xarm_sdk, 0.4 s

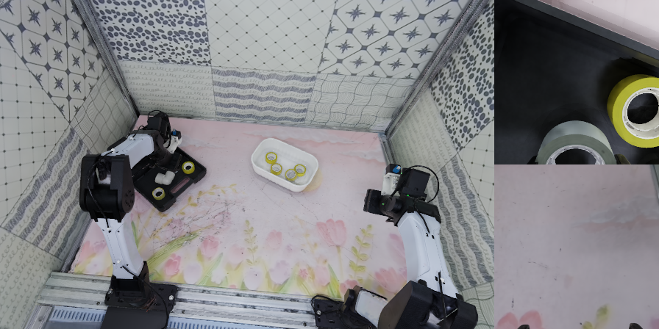R 305 -386 150, 55 -8 -83, -14 -99 0, 55. L 446 319 45, 28 -6 -96, -23 -97 -1, 46. Camera -106 -6 886, 57 4 -82, 9 -100 1
right.set_servo_cartesian([305.5, -386.4, 150.0, 179.7, -33.7, -8.0])
right.set_gripper_position(507)
left.set_servo_cartesian([446.3, 319.0, 45.3, -179.3, -16.8, -13.6])
left.set_gripper_position(422)

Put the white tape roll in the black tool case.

right.set_servo_cartesian([305.5, -386.4, 150.1, 179.7, -33.8, -8.0])
right.set_gripper_position(509)
left.set_servo_cartesian([445.5, 319.4, 28.0, -180.3, -17.0, -13.8])
left.set_gripper_position(293)
